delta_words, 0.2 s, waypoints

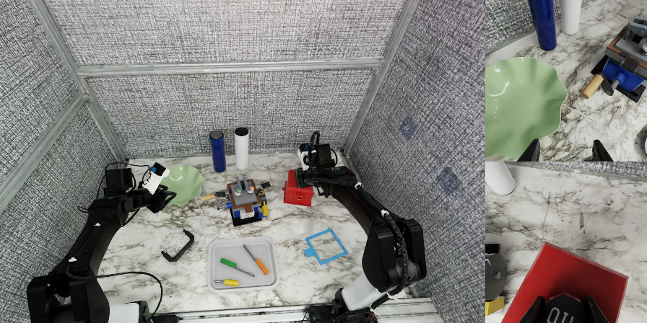R 220 693 568, -14 75 64, 98 1 21, 32. L -263 673 481, 50 59 64, 80 -2 -61, 42. Camera 885, 0 73 68, 100 1 0

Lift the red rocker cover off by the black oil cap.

R right 29 down 8 away 29 tipaway 10 cw 4 tipleft 1 close 32 L right 0 tipaway 0 close 1
